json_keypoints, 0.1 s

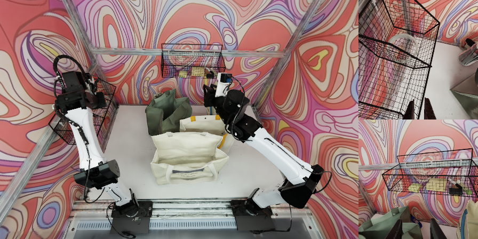R 398 -62 472, 95 30 1, 30 -94 -16, 35. L 388 443 393, 70 17 -70, 24 -97 1, 10. Camera -119 80 886, 63 -2 -78, -1 -100 1
{"right": {"points": [283.8, -97.9, 471.0, 390.3, -36.4, 476.6, 406.5, -88.1, 467.6]}, "left": {"points": [304.7, 422.8, 477.0, 392.1, 428.8, 393.6, 384.7, 458.0, 393.4]}}

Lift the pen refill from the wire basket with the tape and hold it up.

{"right": {"points": [283.9, -98.0, 471.0, 390.2, -36.1, 476.9, 406.6, -88.4, 467.8]}, "left": {"points": [325.5, 428.8, 466.0, 404.0, 435.6, 374.3, 399.8, 465.2, 377.9]}}
